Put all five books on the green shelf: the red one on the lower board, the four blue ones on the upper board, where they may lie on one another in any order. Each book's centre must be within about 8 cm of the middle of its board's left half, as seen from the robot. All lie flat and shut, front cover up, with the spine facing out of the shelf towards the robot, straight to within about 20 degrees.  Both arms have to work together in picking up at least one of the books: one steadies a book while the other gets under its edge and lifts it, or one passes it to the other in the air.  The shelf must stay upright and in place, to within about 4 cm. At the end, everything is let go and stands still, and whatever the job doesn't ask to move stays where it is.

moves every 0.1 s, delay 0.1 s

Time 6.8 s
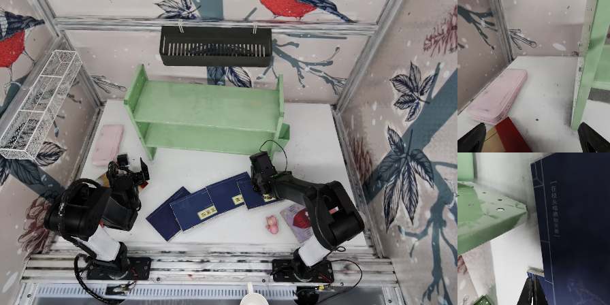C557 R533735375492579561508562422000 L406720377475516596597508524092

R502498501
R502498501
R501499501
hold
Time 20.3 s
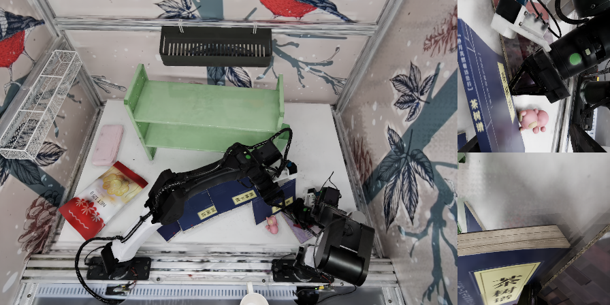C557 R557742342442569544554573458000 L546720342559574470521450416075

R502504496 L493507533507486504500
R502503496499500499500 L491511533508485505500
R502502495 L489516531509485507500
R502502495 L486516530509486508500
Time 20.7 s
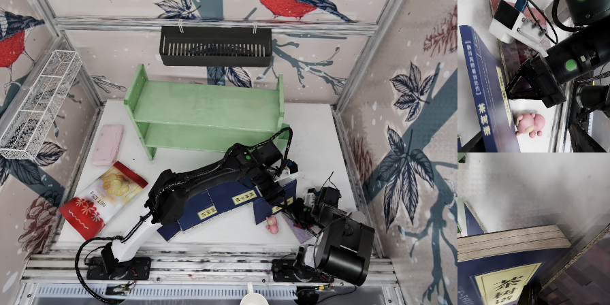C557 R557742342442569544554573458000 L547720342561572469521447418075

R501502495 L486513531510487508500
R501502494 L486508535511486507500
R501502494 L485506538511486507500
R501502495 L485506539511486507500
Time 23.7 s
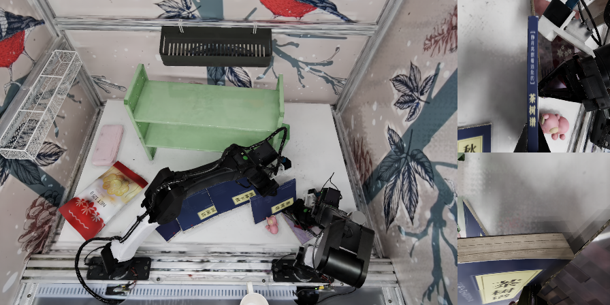C557 R557742341442569544555572458000 L543724350559580485536457417007

R499502499 L502499495499502499494
R499502499 L502499495499502500494
R499502499 L502499495
R499502499 L502499495
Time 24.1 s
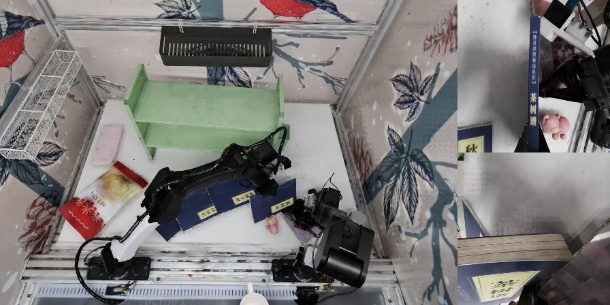C557 R557742341442569544555572458000 L543724350559579485536457417006

R499502498 L502501495
R498502497 L502501495
R497500492497499501500 L500499494497501500494
R497498487497498502500 L499498494497501501494
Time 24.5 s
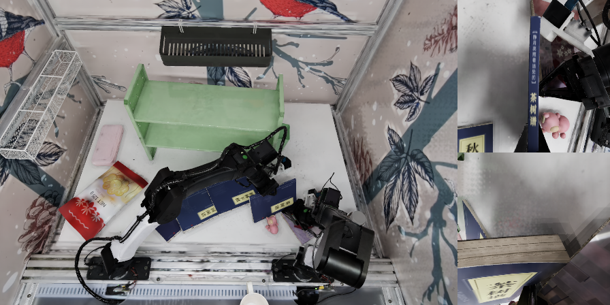C557 R557742341443569544555572458000 L543724350558580485536458417006

R499488482497497502500 L501487498499499500494
R501479479498497502500 L503477504501497499494
R502476486501498502500 L521459527511489490494
R503473498505498502500 L534447550520479482494
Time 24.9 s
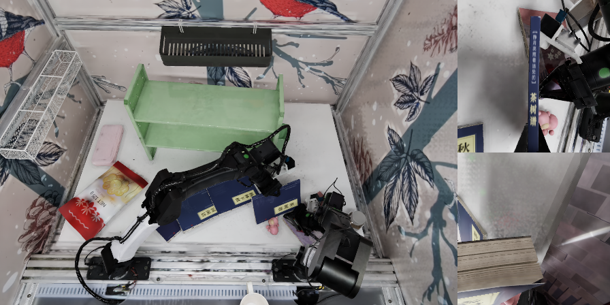C557 R559742334445573539556568453000 L546717347561577482532456416006

R501474511509498503500 L537436564524470475494
R502474522513498503500 L537425571526463470494
R501476526515499503500 L523410566522459468494
R501476527515499504500 L510394559518456466494
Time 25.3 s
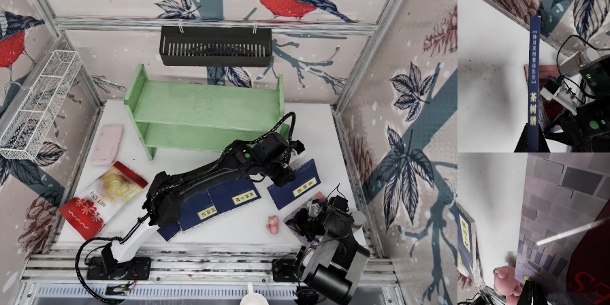C557 R559741329446577534557564449000 L557702356577564507538463416006

R501476527515500504500 L491382547511456464494
R501476528515500504500 L477379538506457464494
R502476530514503503500 L458387526498460466494
R504476533512506502500 L444400518492463469494
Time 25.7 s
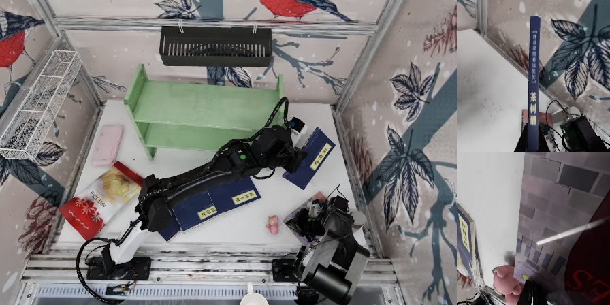C557 R559741329446577534557564448000 L559674361585539536551456426006

R496461548514509497500 L429419509485466474494
R487448561515511493500 L421432503481468476494
R473445569513515492500 L410450504477468480494
R467450571508522495500 L402466506473467483494
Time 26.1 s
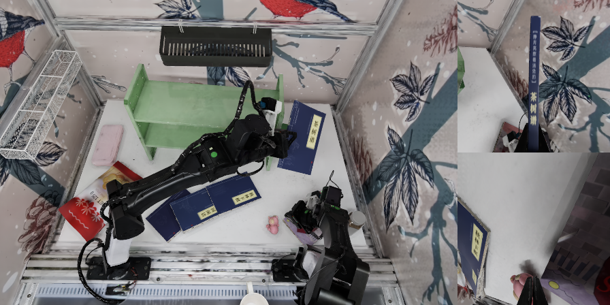C557 R557734337455580539563560451000 L541647357583524551552434446006

R454464565503529502500 L394486520472459485494
R446471562501533508500 L389501532472451486494
R433476560503535513500 L388516551476442486494
R423475561507536517500 L390523561480436487494
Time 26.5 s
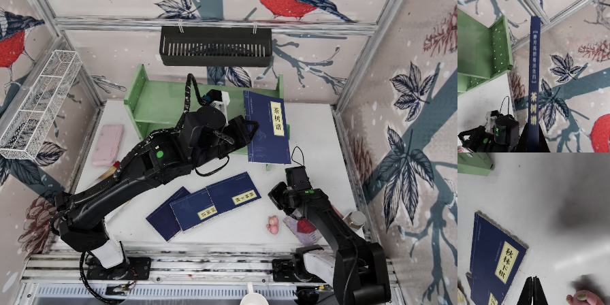C557 R543730350470587540561550438000 L512635355570526566549415481006

R418479561510532518500 L395530567486432485494
R417484559511528518500 L398531568492430484494
R425489555511521516500 L400533568500429484494
R430492551511515514500 L400532566506429485494
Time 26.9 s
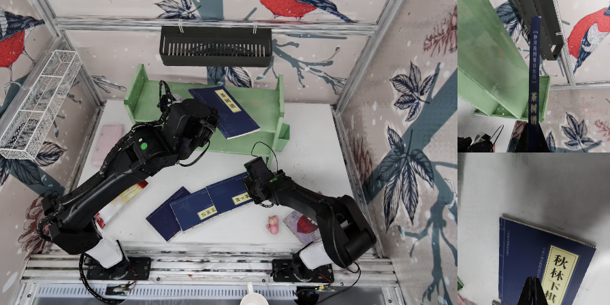C557 R522732362480586547544551426000 L487641371530533589536409522006

R441493542510508513500 L407535564510432489494
R448494533508504512500 L414537562513436491494
R461489523507501512500 L436538559512452496494
R469486517506500512500 L455538555510466499494
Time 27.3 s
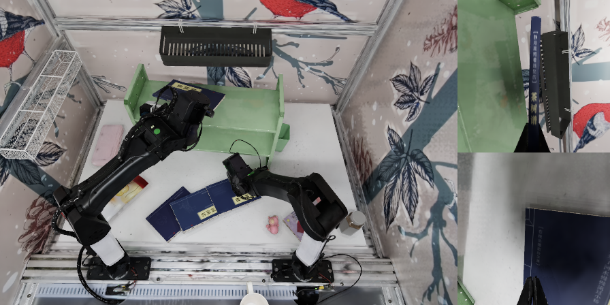C557 R511736371485584552537554424000 L465652389481531593510406533006

R474483513505499512500 L471538545508478501494
R474483511505499512500 L480540538506484502494
R474484511505499511500 L481535525504486504494
R474484511505498511500 L480529517503487505494
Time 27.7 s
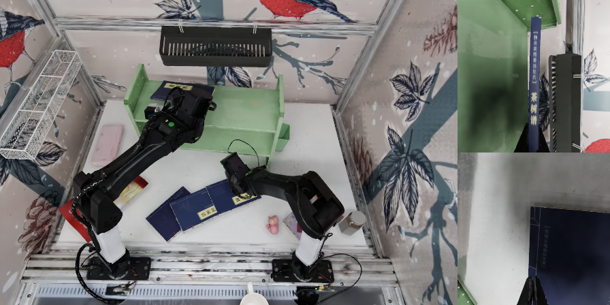C557 R510736372485583554536555425000 L461665402468529590504405532006

R477486509504498510500 L479518510503488505494
R483491505502498508500 L478511506503489505494
R490497501500498505500 L478508505503489505494
R494500499499498503500 L478508505502489505494
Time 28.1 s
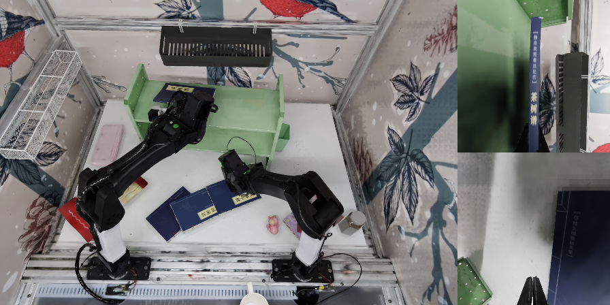C557 R505733375479579557532561427000 L462669404468528590503405531006

R497501499 L477507504502489505494
L477507504502489505494
L479507503501489505494
L485503501501491505494
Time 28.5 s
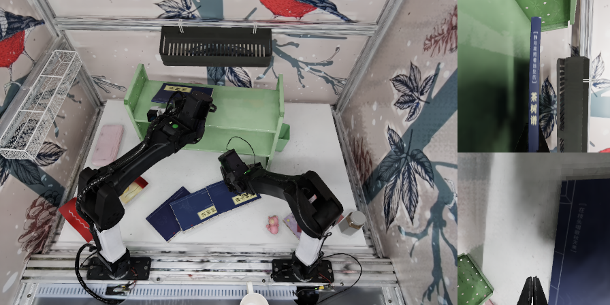C557 R504733375476579556531561427000 L460670405465528590503405530006

L491501500501493504494
L494499499501495503494
L496498499501497502494
L498498499
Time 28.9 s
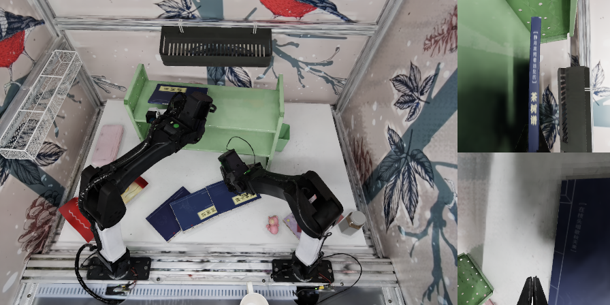C557 R504733375476579556531561427000 L457671406459525587504405530006

hold
hold
hold
hold
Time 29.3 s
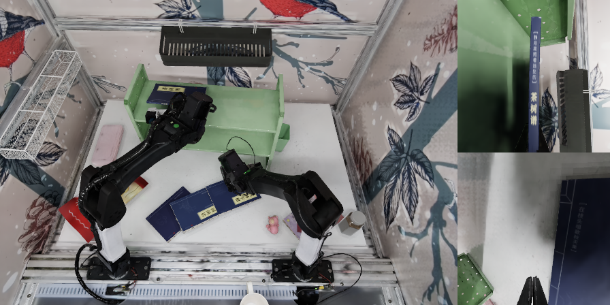C557 R504733375476579556531561427000 L456670406457525587505404529006

R497505507501500500500 L502500500500501499540
R493510514 L502501500499501499540
R493516517 L502504500497503499540
R493519516502500501500 L503507499495504500515
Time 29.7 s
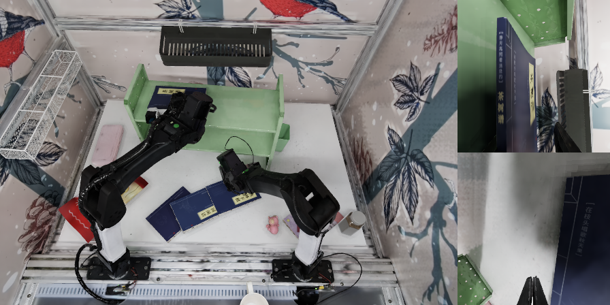C557 R502735376476579556532561427000 L456670406457525587505404529048

R497519510 L504511500488507499509
R499519507 L504514501481511498500
R504513495502501501500 L504512502478512496500
R511510482 L502515501476513496500
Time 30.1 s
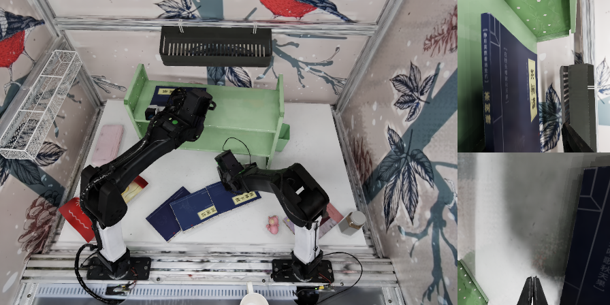C557 R500741379476579557531562428000 L457670407462531587505407536060

R518508469 L501517497477512496500
R521502462499501499500 L501518493479511495500
R518500467497501497500 L500517478481510496500
R513498477497500497500 L500515466483510496500
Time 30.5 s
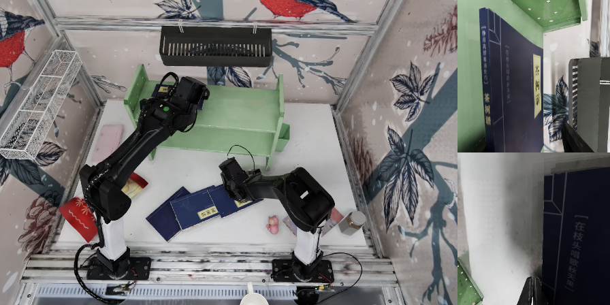C557 R504743372475578557531563428000 L456669408472546584505413550060

R510491488497501497500 L506513453483517500500
R510483492497502497500 L511506443483525503500
R516475488499503495500 L524506435483541510500
R520468485501505495500 L539512432482554516500
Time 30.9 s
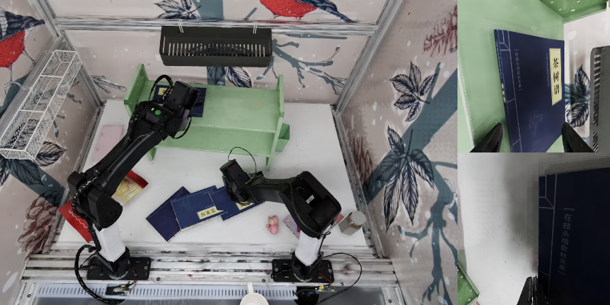C557 R506741369476580555533560427000 L456672399480557580512420559060

R533468465507503484500 L547523433484561521500
R544472447512501473500 L550529437486564522500
R550484431515495463500 L550537443488565523500
R554493429516491458500 L550538449491565522500
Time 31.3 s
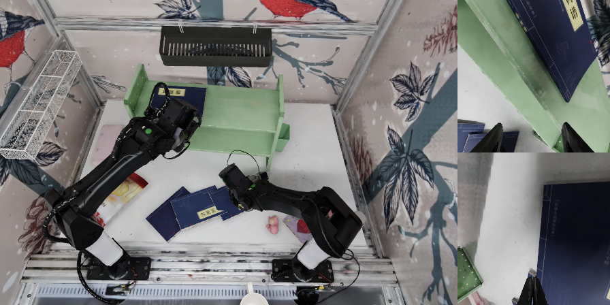C557 R509728358484577562542562434000 L467677378513569571560438550060

R549503443515489459500 L551540455496565522500
R543508456514488461500 L551540457499565521500
R535513471510490466500 L550542461503566520500
R528515479508491471500 L550545466505566520500
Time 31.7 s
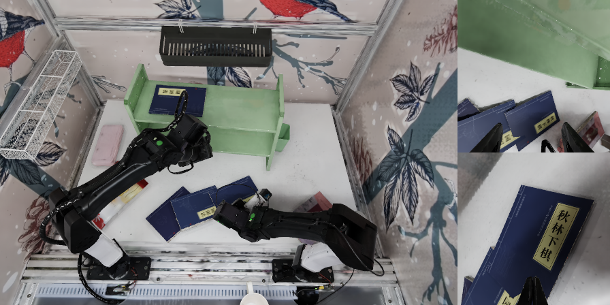C557 R515728338497572569571550451000 L480689367534579551591458505060

R523512489505495480500 L549557473506567518500
R519508495503498487500 L549564477506567516500
R517503499503500492500 L545568484504564509500
R515502500502501493500 L543567490502560503500
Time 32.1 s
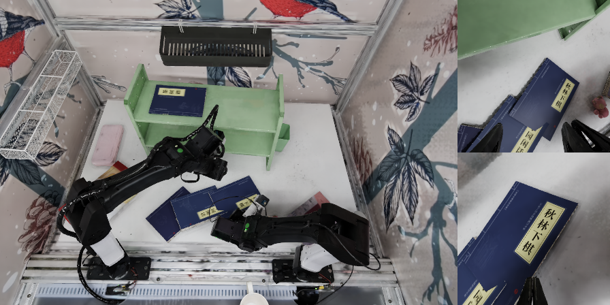C557 R516731334503570571581540457000 L492703362542585533585476454060

R515502500502501493500 L536561495499551496500
R514502500502501493500 L528556500496543492500
R514501500502501494500 L517544504495529490500
R513501500503501494500 L511536506494520491500
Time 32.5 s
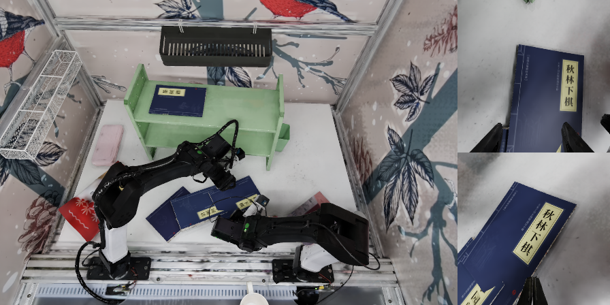C557 R517731334504570571582539457000 L502728363548588506551478417060

R511501500502500495500 L510517501495513492500
R509501500502500497500 L509504497496509493500
R506501499 L509495495497506493500
R502500500 L508493495497504494500
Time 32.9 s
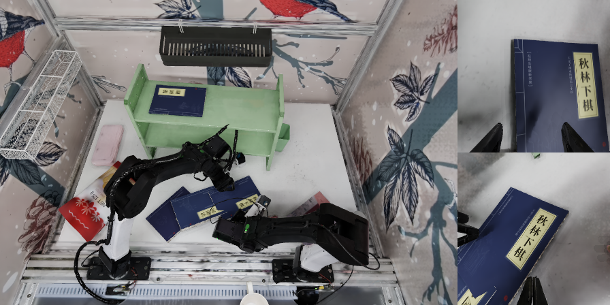C557 R519732334508568573583536458000 L503736365550586498541474412060

L506494495497503495500
R499498500 L505495494497502495500
R498498500 L504496495497502496500
L502497496498501497500
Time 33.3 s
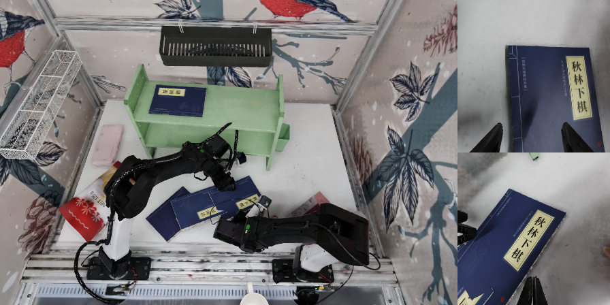C557 R520732334508568573583536458000 L505735365553585496538472412060

L500499497
L500499498
hold
L498501499
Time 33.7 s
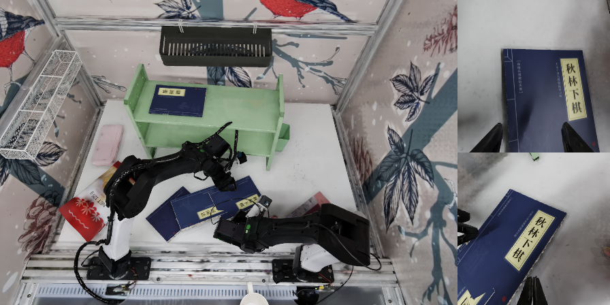C557 R520731334507568573583536458000 L505735364555583495536470412060

hold
L498501499
hold
hold
hold
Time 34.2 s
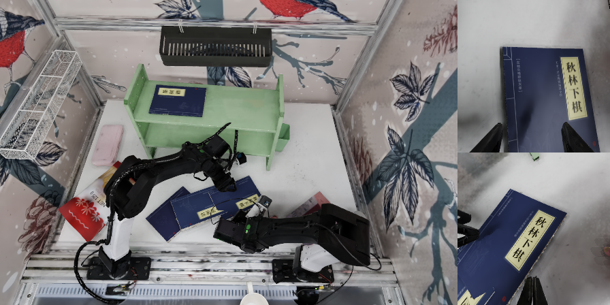C557 R520731334507568573583536458000 L505735364555583494536470412060

L500498501
L500498501
R501505507500499501500 L502502507501494500500
R503510514500498502500 L503506513501488499500
R504517514 L502513511501490500500
R501521511500500502500 L501518507501494500500
